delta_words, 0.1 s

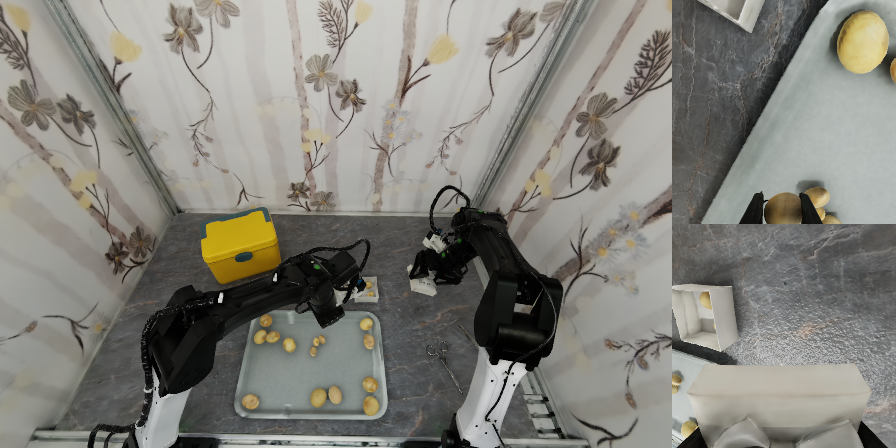R 252 687 432, -43 90 2, 90 43 -1, 72. L -13 731 343, 13 99 10, 48 3 -87, 20. Camera 803, 1 73 68, 100 -1 0

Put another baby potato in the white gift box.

R right 0 tipaway 0 close 3 L right 34 up 8 away 34 tipaway 2 ccw 4 tipright 6 close 4
